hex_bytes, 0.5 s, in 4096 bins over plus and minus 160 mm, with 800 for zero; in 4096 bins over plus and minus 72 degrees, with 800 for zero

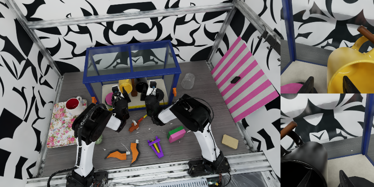R 26 769 566, -8 8 99, 98 17 6, 42. L -148 772 545, -21 6 98, 96 -17 21, 43. Camera 889, -2 83 56, 100 3 0

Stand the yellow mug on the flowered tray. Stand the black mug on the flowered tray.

7FE7FD8038117FB801FFF80480080680C802800FFF
